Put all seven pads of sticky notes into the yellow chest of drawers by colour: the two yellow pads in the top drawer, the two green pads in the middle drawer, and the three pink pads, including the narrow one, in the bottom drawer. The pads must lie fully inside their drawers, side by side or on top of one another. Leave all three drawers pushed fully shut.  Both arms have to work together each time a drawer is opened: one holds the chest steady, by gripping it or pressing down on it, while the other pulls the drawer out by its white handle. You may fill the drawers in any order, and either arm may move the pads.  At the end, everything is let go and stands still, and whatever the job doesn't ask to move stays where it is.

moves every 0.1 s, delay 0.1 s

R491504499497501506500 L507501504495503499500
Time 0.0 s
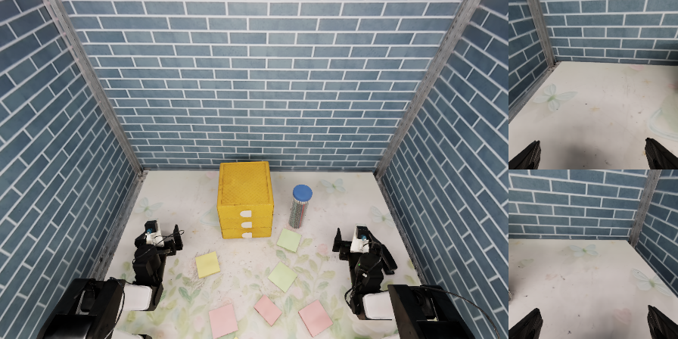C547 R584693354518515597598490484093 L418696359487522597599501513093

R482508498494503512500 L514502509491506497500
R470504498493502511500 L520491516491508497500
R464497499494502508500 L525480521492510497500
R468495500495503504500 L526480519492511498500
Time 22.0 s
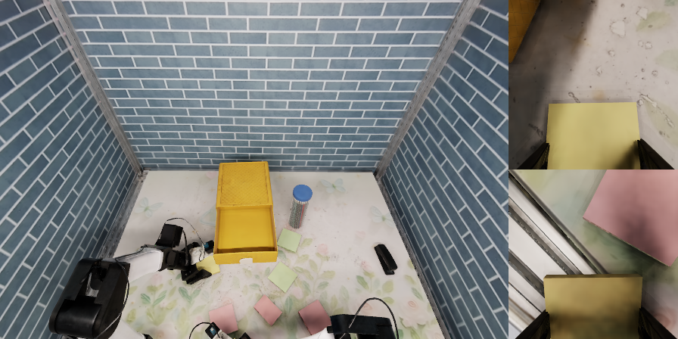C547 R485721268480597516568501573074 L457722336558580517532497405074

R504456501 L482458498501500499490
R497454501 L490468500
R489455500500500507490 L498481497500502498490
R486461500500500509490 L503492495498503498490
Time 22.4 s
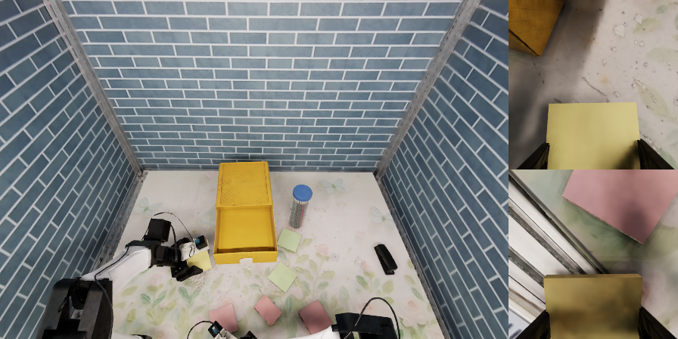C547 R489716268490598516568495573074 L451713336556581520534500406074

R487466500500500509490 L503494498499502497490
R485467500500500510490 L503493501500502497490
R482465500500500512490 L503492503501502497490
R481465500500500512490 L503492503501501497490
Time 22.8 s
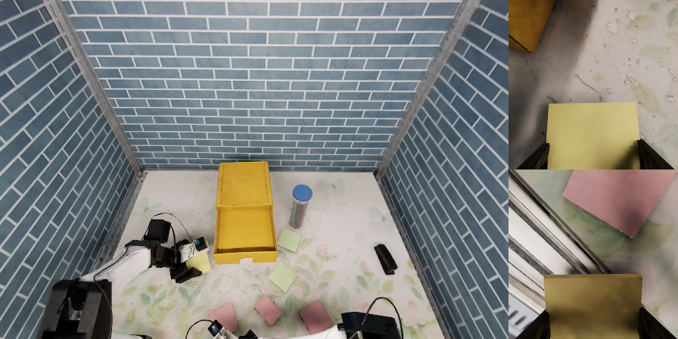C547 R490713268492598516568494573074 L451713334555581517533498405074

R481468500500500512490 L503493503501501497490
R482471500500500512490 L503496501
R483473501500500512490 L502498501
R482473501500500512490
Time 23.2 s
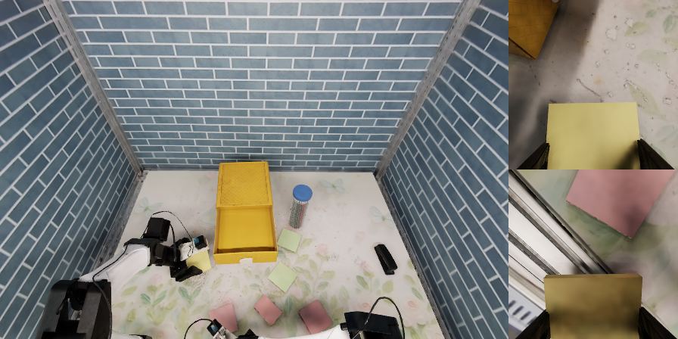C547 R490712268492598516568494573074 L451711335557580517532498405074

R482474501500500512490
R483477500500500511490
R487485500500500508490
R492494500501500504490
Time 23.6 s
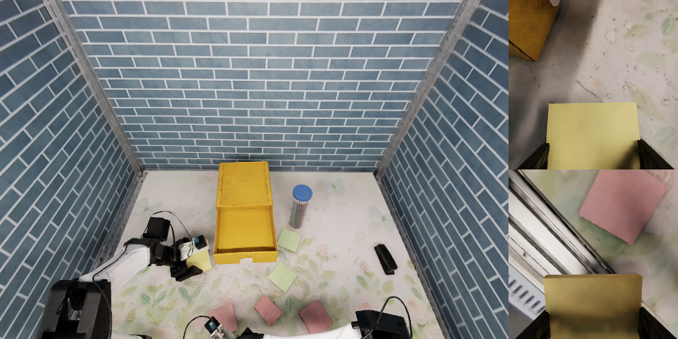C547 R487706268484597516568500573074 L452711335558580517531497405074

R497500500
R498501501
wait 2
L498488494497501500490
L496475487494502499490
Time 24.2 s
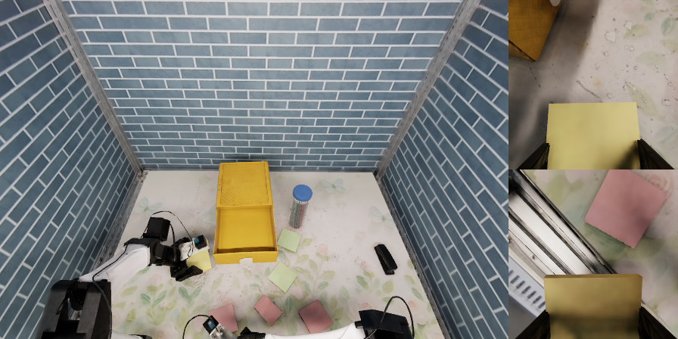C547 R486705268482597516568501573074 L452711335558580517531497405074

L495462487495503498490
L496455487496503497490
R501502500 L497453487496503496490
R501502500 L499469486495502497490
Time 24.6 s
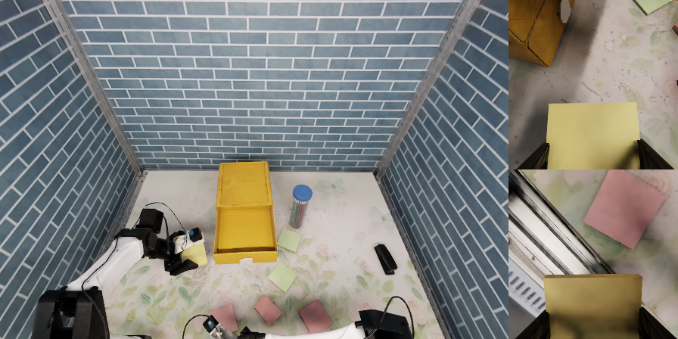C547 R486705269482597516568501573074 L449699336559579516530496405074

R501502500 L500470486495502497490
R501502500 L501468487495502498490
R501502499 L501457492497502498490
R501502500 L501466493498501498490
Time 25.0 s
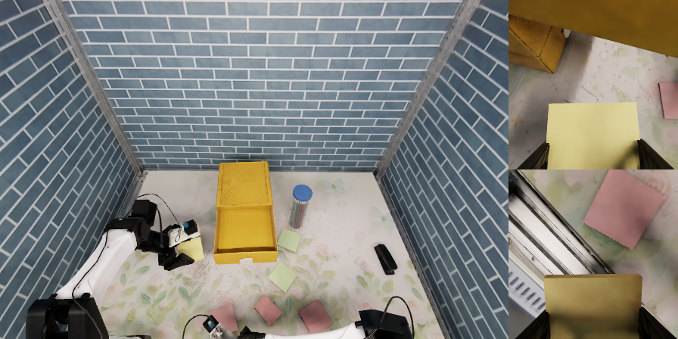C547 R486705269482597517568500573074 L448688336560578514529494405074

R501502500 L504468491497501498490
R501502500 L506468490496501498490
R501502500 L508459494498502498490
L508469495498501498490
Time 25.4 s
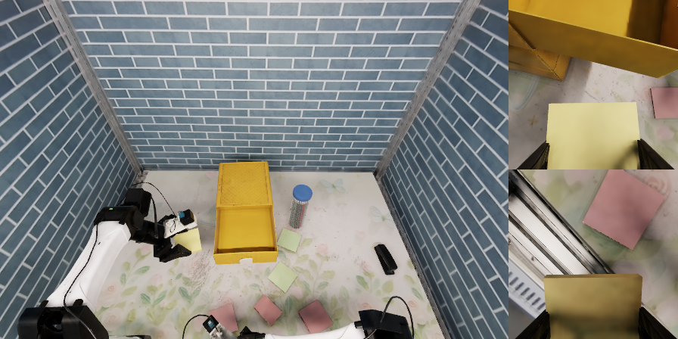C547 R486705269482597517568500573074 L448676337561578515529496404074

L515475495496502499490
L522478496494502499490
L525474500495502500490
L529477504497501501490
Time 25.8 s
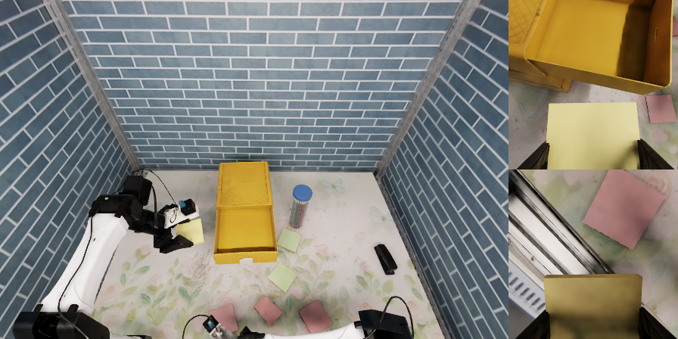C547 R486705269482597517568500573074 L453665338563576515525498403074

L533484505497501502490
L535490506496502503490
L536497509497502504490
L537501510498502505490
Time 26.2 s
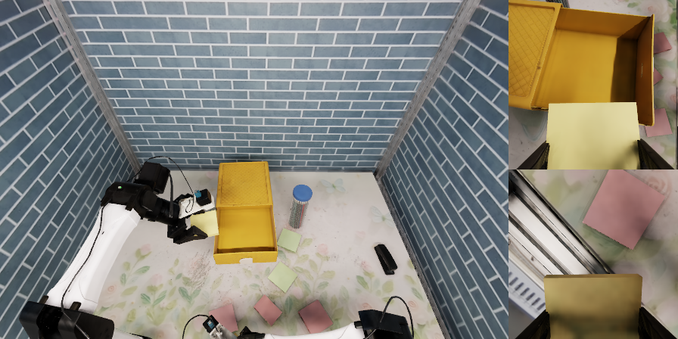C547 R486705269482597517568500573074 L465657340565575512519499402074

L539505511499502506490
L527504510500500505490
L526510513501500505490
L528515513502501504490
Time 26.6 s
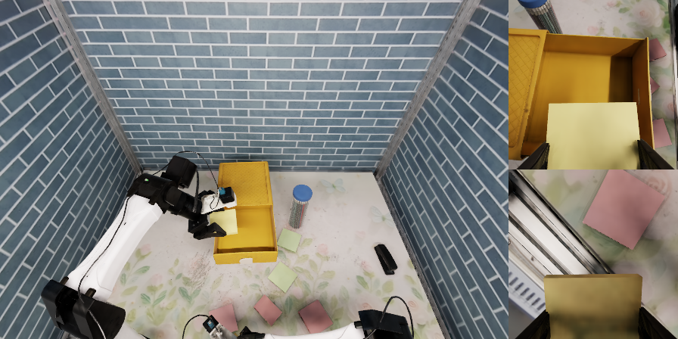C547 R486705269482597517568500573074 L478657341564577506512498401074

L535518515503503504490
L534528513503504504490
L528534513504503504490
L518532512504501504490
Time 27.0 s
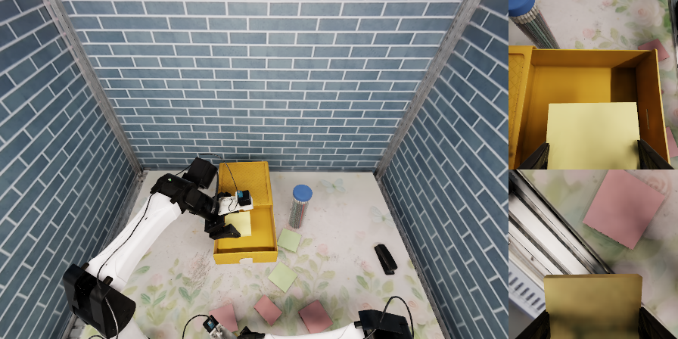C547 R486705269482597517568500573074 L488663343562578503506499400074

L511537509502500504490
L509540507501500504490
L504540504500500504490
L501538502499499504490
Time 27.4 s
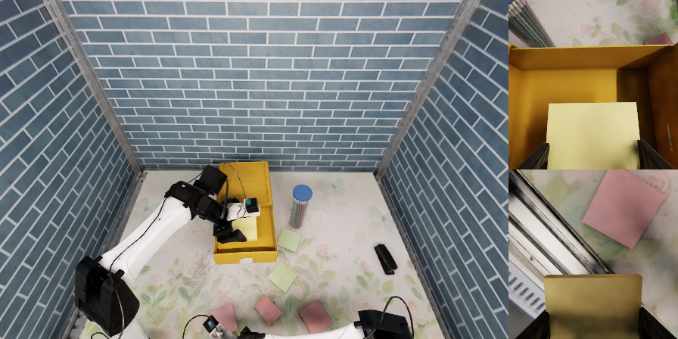C547 R486705269482597517568500573074 L492672344561579502503500400074

L499528502500499504514
L498519501500499504513
L499512502501499503510
L498512501500499504500
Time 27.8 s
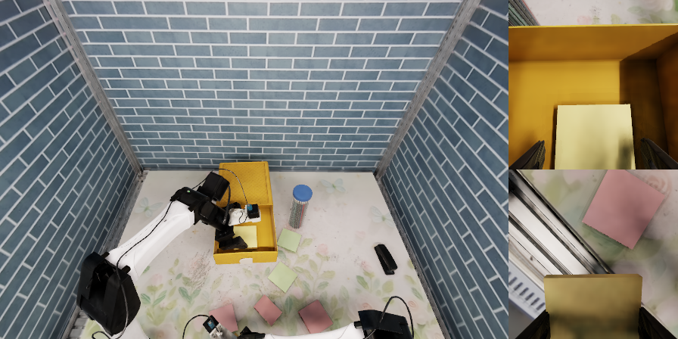C547 R486705269482597517568500573074 L492678344560580500503498400086

L498512500500499504500
L498512499499499504500
R505489508500500498490 L496505496498498505500
R510479516501501496490 L494497494496498505500
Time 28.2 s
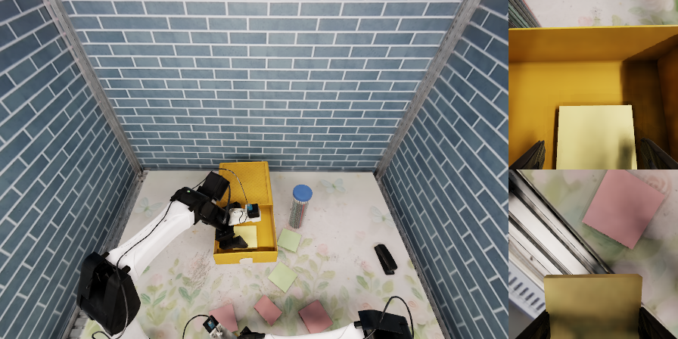C547 R486705269482597517568500573074 L492678344560580501503499400086

R510461527502502498490 L493484493496495504500
R508444535503503501490 L493471495496493502500
R507433538503503503490 L490459499498489499500
R509428540504503504490 L487450501499487498500
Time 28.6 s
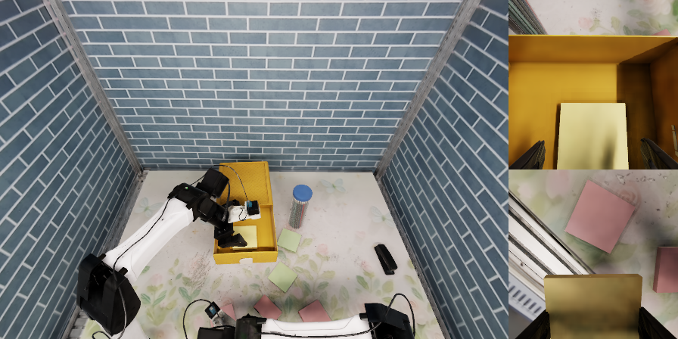C547 R488697277486597518571497571074 L492673343560580501506497400086

R511429540504503504490 L480450512501482495508
R513433540505503503490 L472451522503479493508
R514442537505503503490 L468465527503478493500
R513449533504502503490 L470475528503480493500
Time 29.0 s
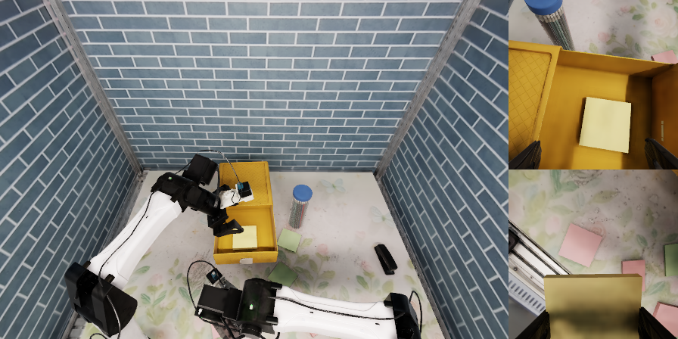C547 R488678290481596523575499567074 L486660349563577512522498402093

R513456530504501502490 L475481528503482494500
R510461532504501502490 L476483531505482494500
R507466535503501502490 L475484533506482494500
R505472538503501502490 L473486536507482494500
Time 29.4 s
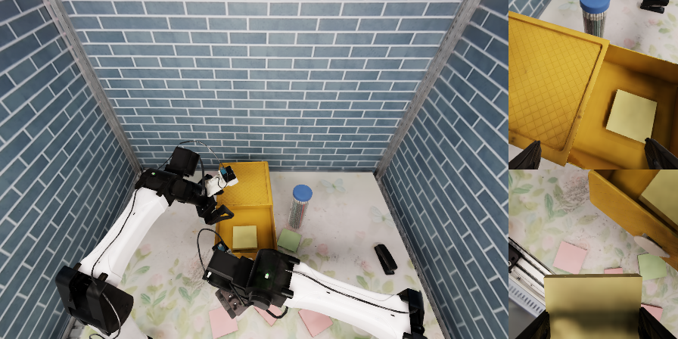C547 R490664301478594527577499564074 L478657358563574525539497408093

R504478540502501501490 L471489537506482494500
R503481539502501502490 L471493537505482495500
R502482539502501503490 L471497537504482496500
R500487540501501503490 L474501535503483497500
